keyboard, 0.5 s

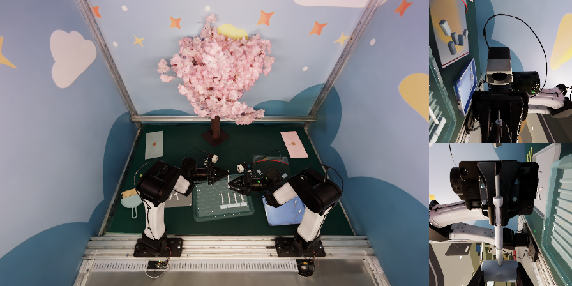R 77 748 358, -100 2 -2, 2 100 -2, 31. L 58 749 418, 100 0 1, 0 -100 2, 4. Camera 883, 0 77 63, 100 0 0

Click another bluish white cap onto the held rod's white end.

R> x5 L> a2 f1 s1 e1 x3
